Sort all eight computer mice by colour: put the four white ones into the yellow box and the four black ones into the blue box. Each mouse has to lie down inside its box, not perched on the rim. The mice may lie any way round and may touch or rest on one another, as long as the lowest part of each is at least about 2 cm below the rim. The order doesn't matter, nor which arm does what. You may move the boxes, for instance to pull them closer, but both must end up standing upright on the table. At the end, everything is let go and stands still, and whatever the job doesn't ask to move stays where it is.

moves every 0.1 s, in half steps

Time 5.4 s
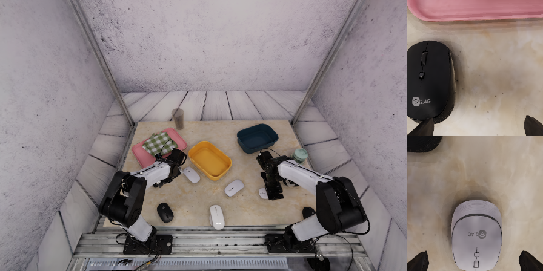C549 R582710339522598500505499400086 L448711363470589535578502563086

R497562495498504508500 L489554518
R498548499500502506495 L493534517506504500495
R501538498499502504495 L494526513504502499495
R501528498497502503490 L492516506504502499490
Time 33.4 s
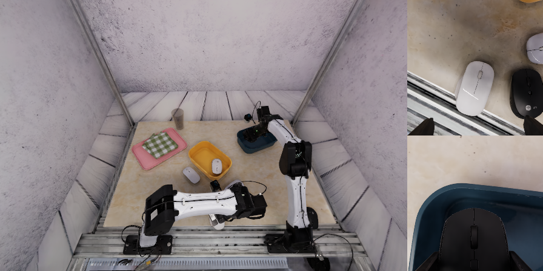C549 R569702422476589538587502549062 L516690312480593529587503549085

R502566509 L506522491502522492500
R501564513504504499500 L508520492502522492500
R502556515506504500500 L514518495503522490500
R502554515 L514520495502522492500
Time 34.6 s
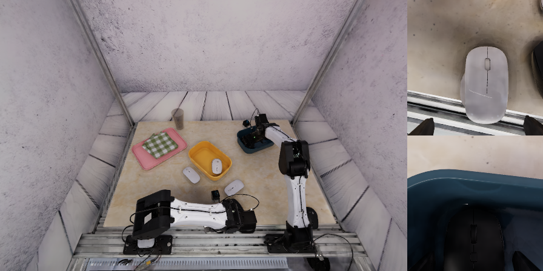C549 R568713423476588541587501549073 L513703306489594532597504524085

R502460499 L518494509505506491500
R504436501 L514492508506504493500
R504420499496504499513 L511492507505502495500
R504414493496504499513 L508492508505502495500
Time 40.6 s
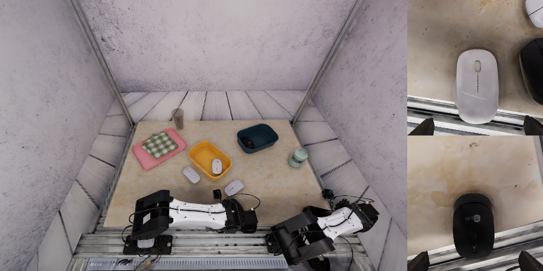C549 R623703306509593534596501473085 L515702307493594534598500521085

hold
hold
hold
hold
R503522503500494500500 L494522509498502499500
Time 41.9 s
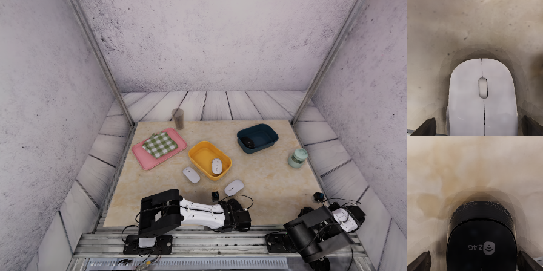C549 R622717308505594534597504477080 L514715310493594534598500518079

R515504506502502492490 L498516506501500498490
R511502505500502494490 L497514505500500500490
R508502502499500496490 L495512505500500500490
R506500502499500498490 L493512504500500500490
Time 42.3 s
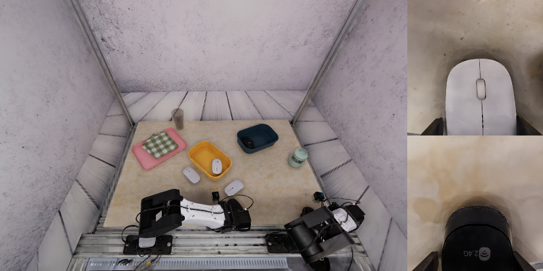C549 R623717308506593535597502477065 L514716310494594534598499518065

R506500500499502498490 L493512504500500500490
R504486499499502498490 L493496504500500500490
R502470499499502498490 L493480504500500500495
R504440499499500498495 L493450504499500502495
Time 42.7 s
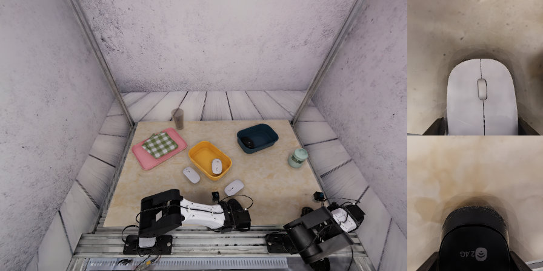C549 R622716308506594535597502477061 L514716310494594534598500518063

R508410500499500498495 L493420504499500502495
R508426500499500498495 L497422505500500500505
R499458498498500499505 L499438504501500496505
R488488493497500505500 L493464502
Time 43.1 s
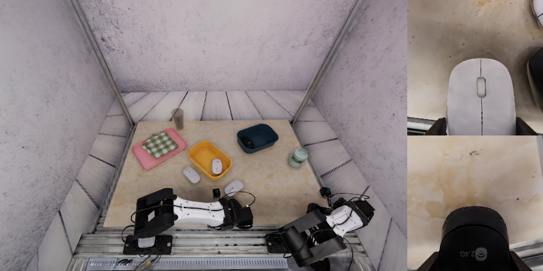C549 R624706309508593536597500477061 L514709310494594534598500518061

R489494493 L489478501
R497492497 L495478503
R502492499 L497478503
R504492499 L499480502
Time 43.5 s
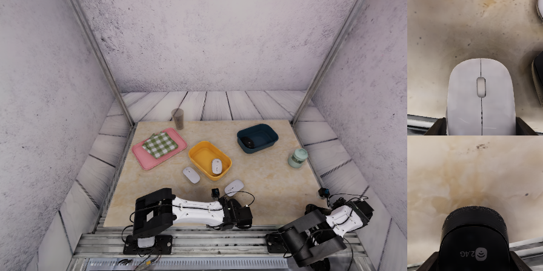C549 R623707308506594534597503477061 L513708310493594534598501518061

R508492500 L501484502
R508492502 L504490501
R506494502 L504496501
R504498501 L504498501
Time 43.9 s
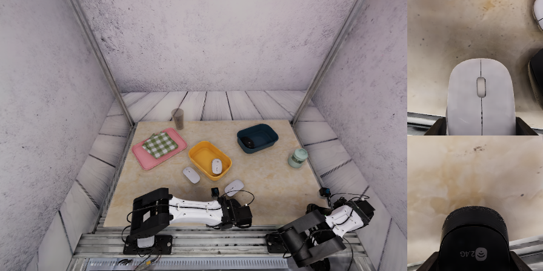C549 R624706308507594534597501477061 L513706310494594534598500518061

hold
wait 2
R498496514 L499496512500502500500
R495490528501498498500 L498490524500504500500
R490482551502496499500 L494478544500510500500
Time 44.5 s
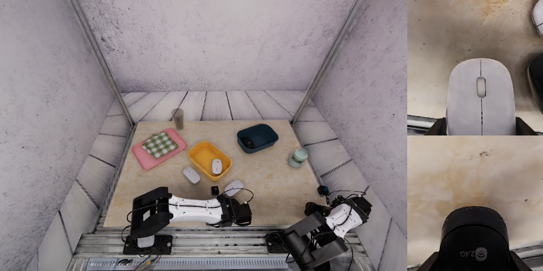C549 R622705311506594534598501480061 L513705313493594534598500517061

R489476565504498499500 L493468558501516498500
R490474574 L493464566501520498500
R494474577504506499500 L493464566500524500500
R495476579502508499500 L497466565498526499500
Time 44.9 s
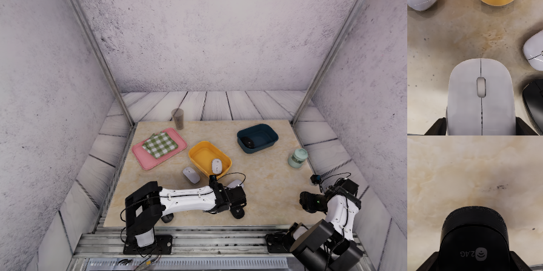C549 R618701323504593536599501487061 L510700324496594535599500512061

R495476579505508497500 L498468562498528499500
R497474582505508497500 L498468562498528499500
R499474582505508497500 L497470564498530499500
R500474585505506497500 L499478566498530499500
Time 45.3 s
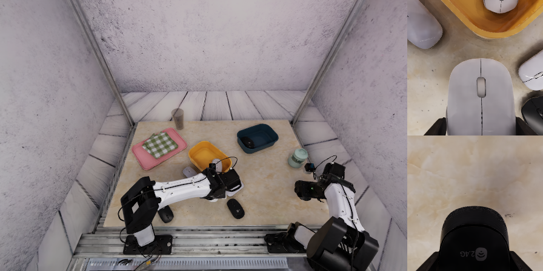C549 R616697335503593536599501490061 L508695335498594535600501503061

R499474587507506498500 L500484568498530499500
R498474586507504496500 L502492571499530498500
R496474586507502496500 L505498574499532498500
R495474588507502496500 L507508574499532498500
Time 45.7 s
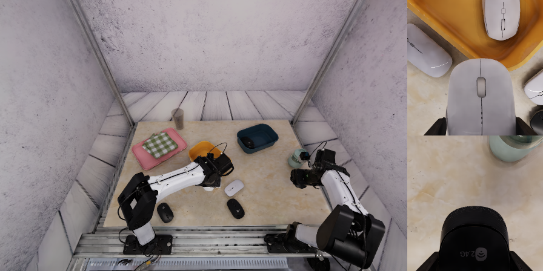C549 R613692348503592538600500492061 L504691347501594534600502493061

R495474588507502496500 L510514577499532498500
R495474588507500498500 L514516578499532496500
R493474587505500497500 L516514581501532496500
R493476587505500497500 L517512583502532494500
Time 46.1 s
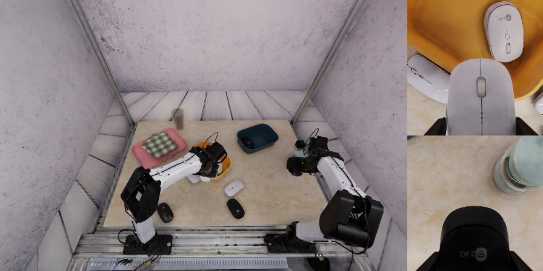C549 R611688360503592540600499494061 L502692357503595532598502483061

R489480586505500497500 L517512583502532494500
R488488582503498497500 L515514583502530494500
R488492582503498497500 L515514585502530494500
R490502584502498499500 L516514581502530494500
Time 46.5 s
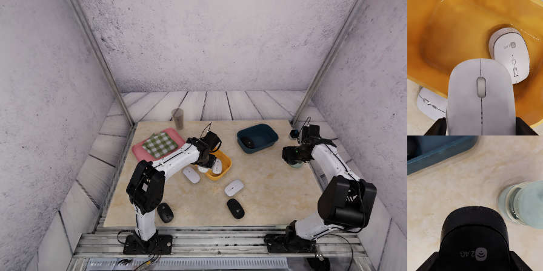C549 R608684376502590543600498498061 L500692371508595532596502471061

R489508586502498499500 L515514576502528494500
R489514586502498499500 L516514564499526496500
R487516588503496497500 L514516556499524496500
R486514590505496497500 L515518545497522495500
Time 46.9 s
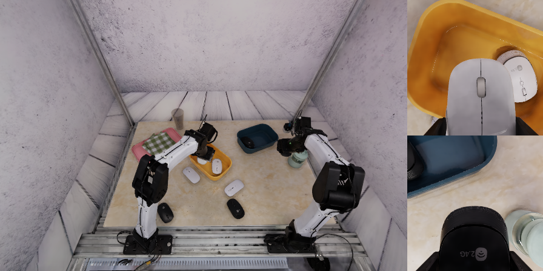C549 R606686387501590543600498501061 L499691380511594532593502463061

R488514592507496498500 L513520537497518495500
R488516592507496498500 L513522535497516497500
R488518592507496498500 L514520533497516497500
R487518594507496498500 L513520535497514495500
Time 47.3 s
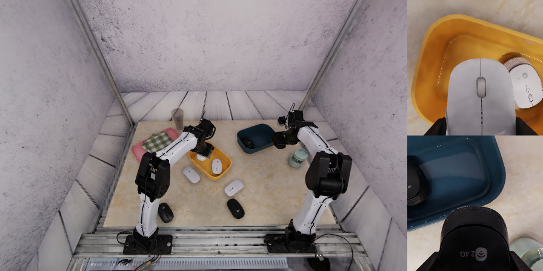C549 R603687401500589545600498505061 L498691386513594531590502457061

R485518593505496497500 L512522534497514495500
R486520591505496497500 L511522536497512495500
R485522587503496497500 L511524536497514495500
R486526577501496498500 L514524533497512495500
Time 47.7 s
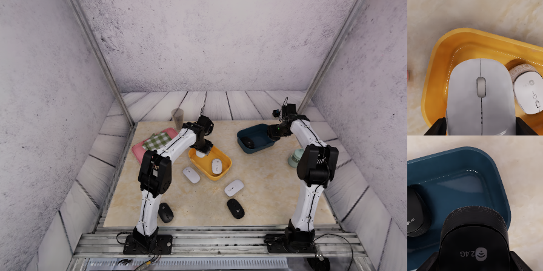C549 R600688418499587549600497508061 L497691391514594530588502453061

R489528565501496498500 L513524528497512495500
R490526551 L514524524497510495500
R494526529 L516524519497508495500
R495524528496498499500 L515524512497506495500
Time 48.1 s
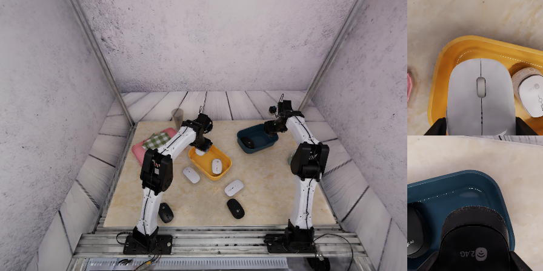C549 R598689425498587550599496510061 L497691394515594529587502450061

R495524526496496499500 L516524509497506495500
R496524530 L516522509497504495500
R496528524 L518522509500504494500
R495528519 L518522509500504494500
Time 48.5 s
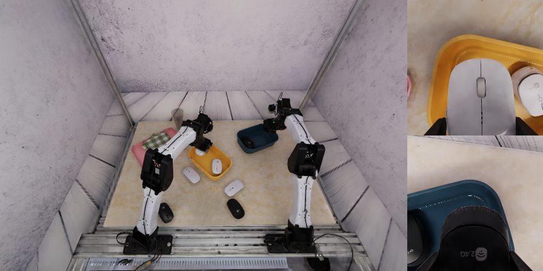C549 R598689429498587550599496510061 L497691394515595529586502449061

R493528519498496499500 L516520510500502494500
R492526521 L512516507
R492528521 L509508506
R493524517 L505500503
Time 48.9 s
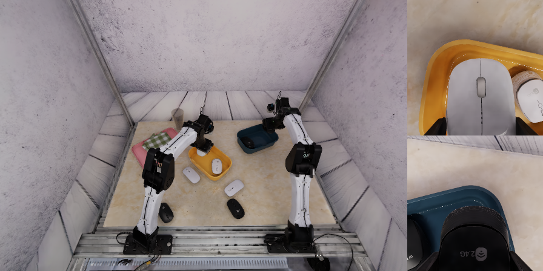C549 R598690432498587550599496511061 L499694395517594528586499448061

R495526511
R497524505
R498522508 L497502497
R497522510 L497502495
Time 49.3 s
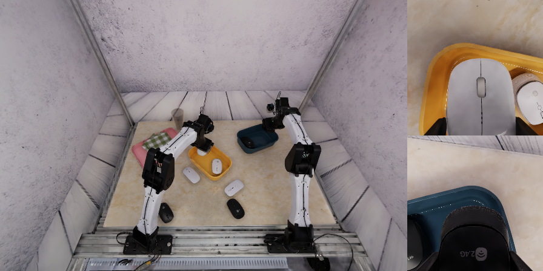C549 R597690432498587550599496511061 L499694395518594529586499448061

R497524510 L497502495
R498522508
R498512506
R498502506 L500496500
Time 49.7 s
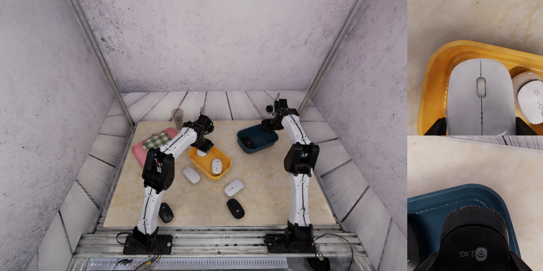C549 R597693432498588548599496511061 L499694395518594528586499448061

R498496506 L500494500
R499496504 L500496500
L500496500
L500494500
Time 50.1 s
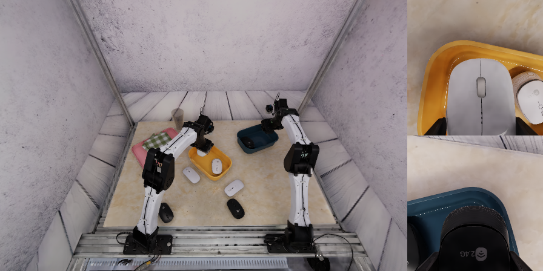C549 R597693433498587549599496512061 L499694395518594528586499448061

L500496500
R497522497 L498518499
R495544497 L497540497500496500500
R495564495 L497560497
R496548499 L499564502
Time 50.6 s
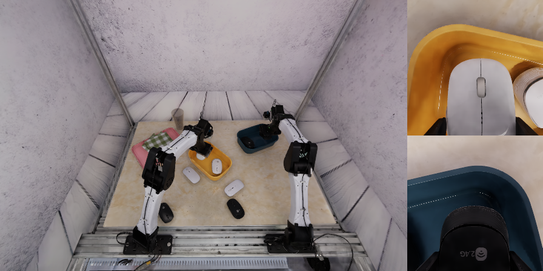C549 R596704431497590544599497512061 L498701393516595525586499449061

R501526513513502499500 L505560514507498498500
R501518519517502498500 L506564516509498498500
R504508518515502498500 L506560516507498498500
R502504515515502500500 L505560514
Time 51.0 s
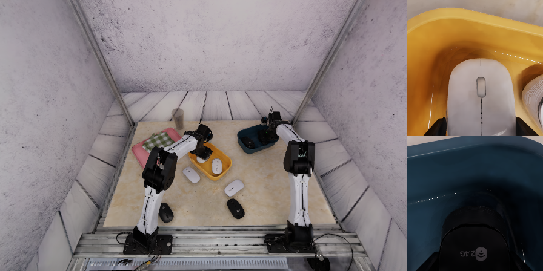C549 R596715430497590545599497513061 L498709393517595527586499449061

R505492514511502499500 L505548512
R504492507508502500500 L503538511
R505490503504502499514 L500530506502500501514
R504492499502502499511 L499526504501500502511
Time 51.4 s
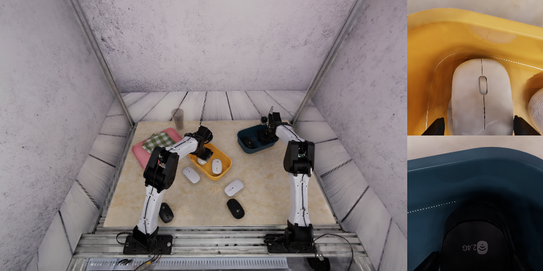C549 R596716432497587548599496513065 L499712394518594529586499449065

R505488497502502499507 L498524499499500502507
R505486495 L496518499
R504472493 L497506497
R504458493 L495494497
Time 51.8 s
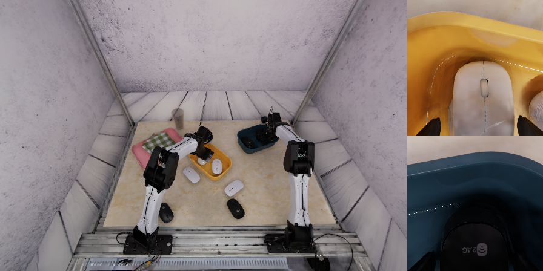C549 R596716433497587549599496513073 L499713395519594530586499449072

R504428493 L495470497
R505400495 L497446497
R503376495502502499514 L498424499
R503372488500502500514 L496412499
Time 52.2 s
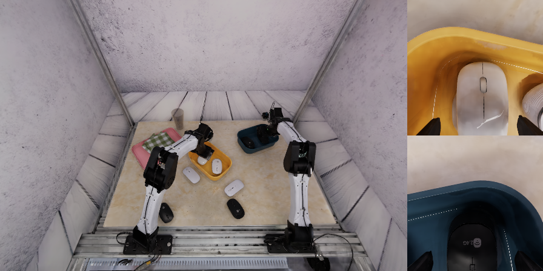C549 R596706435497586550599496513081 L499707395518594529586499449072

R491394458496500499508 L492408490497496503500
R478416434492498500500 L490404485497492503500
R469450409488496499500 L483424473495480503500
R461468405490494499500 L475446460493468502500
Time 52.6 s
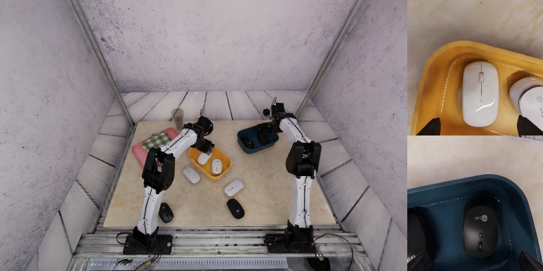C549 R592697426496588547599496515085 L499696395518594529589498454072

R463480407492494500500 L469470452491458502500
R466480416496494499500 L468488450489452501500
R466476425501496498500 L470500449489450503500
R466474425501496498500 L474502452491450502500
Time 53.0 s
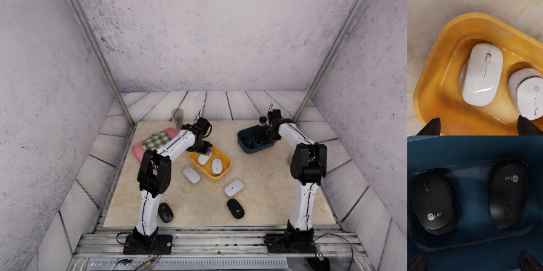C549 R586699413494591541598498519085 L495694390513595528596495471072

R464474424501496498500 L473500453493450502500
R466476425501496498500 L473494455494448500500
R469480421501498498500 L472490459496448499500
R472482420499498498500 L472492459496448499500
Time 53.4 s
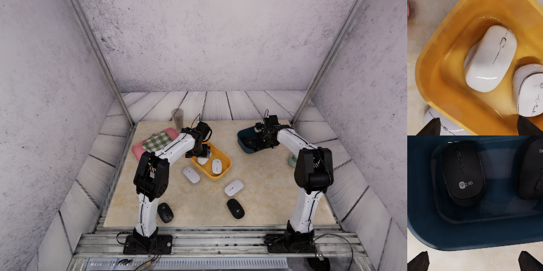C549 R578699399491592538596498526085 L492695383507596525600493498072

R472484420499500498500 L470496457496448501500
R471486422499500498500 L472498457496448499500
R472488418497500497500 L471498455496448499500
R472490418497500497500 L471498455496448499500
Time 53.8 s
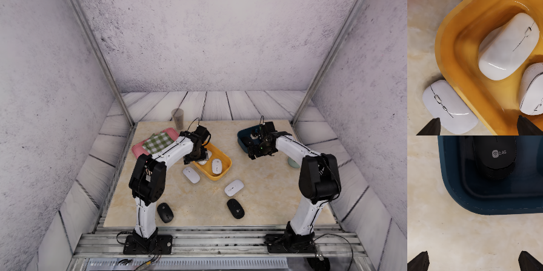C549 R572699387490593535595499531085 L489696377503597523597492522072

R473492416497502497500 L472496459498450499500
R473494416495502497500 L473496462498450499500
R473494414495502497500 L474498464498454499500
R473496414495502497500 L476498467498458499500
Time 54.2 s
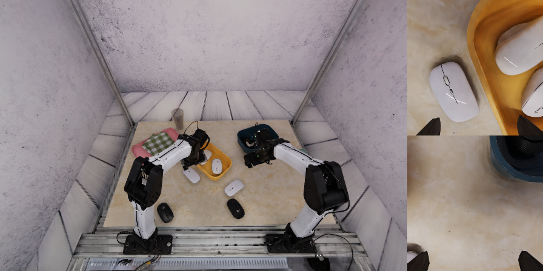C549 R564699375489594532593499536085 L486696372501598521589490544072

R476498411493502496500 L476498467499462502500
R476500411493502496500 L476498467499462502500
R478500411491502495500 L478502467499464502500
R479504407491502495500 L477504469500466500500
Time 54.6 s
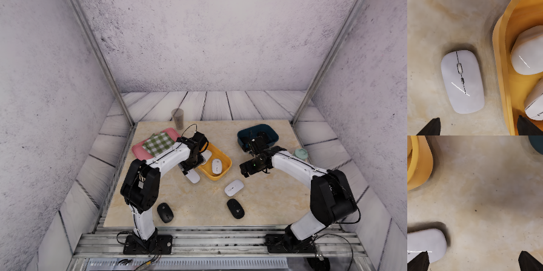C549 R557700363488595529591500540085 L483697367499598520580489559072

R481504408491504495500 L480512476501472502500
R482506406489504493500 L482516481501476502500
R484504407489504493500 L487520488503484503500
R484506407489504493500 L488522491503488505500
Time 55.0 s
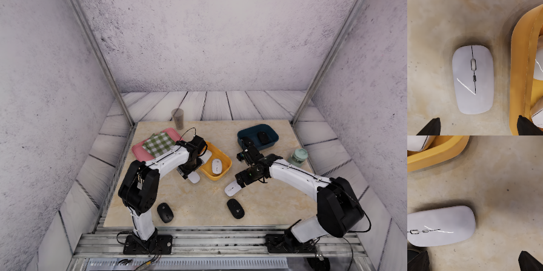C549 R550700350487596525589501545085 L482701364498598518573489567072

R486506405489504493500 L491514495503492505500
R488508408490506491500 L492502498503496505500
R487508410490506491500 L492500498503498505500
R489508410492506492500 L491500495502500507500
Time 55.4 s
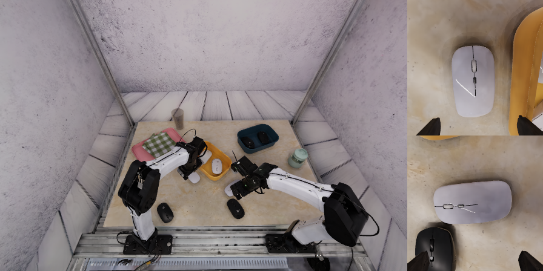C549 R543702336487597520587502550085 L482702365499598519571487569072

R494508415492506492500 L489500495502500507500
R501506428494508492500 L488500493500500506500
R507504442494510490500 L489498493500500506500
R516504463496512491500 L493496496
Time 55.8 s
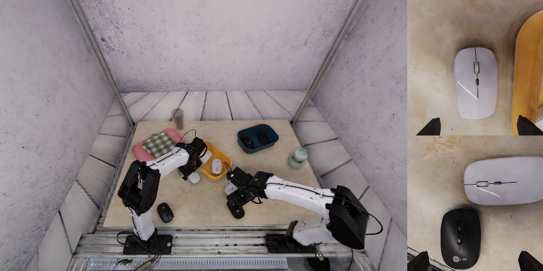C549 R538702326487598517585503552085 L481702365497598520572488569072

R519504468496510491500 L497496497
R518502470498510491500
R517504467498508491500
R518504470498508491500 L499502498
